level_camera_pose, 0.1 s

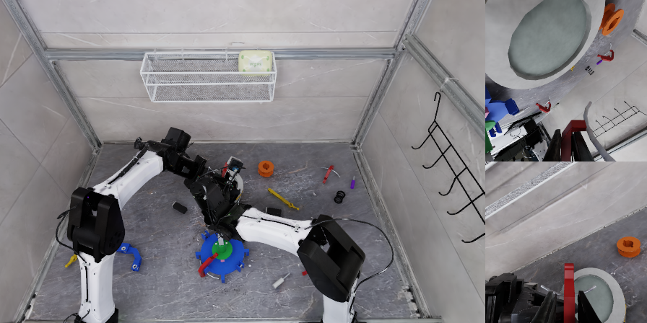R -59 668 523, 4 26 97, 88 44 -16, 22. L -82 723 536, 79 62 2, 45 -59 67, 8. Camera 885, 0 76 65, 100 0 0
R485667381504526597588544484022 L480681384579562502545441567008

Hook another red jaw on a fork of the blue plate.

R485667381504526596588544484018 L480681384579562502545441567000
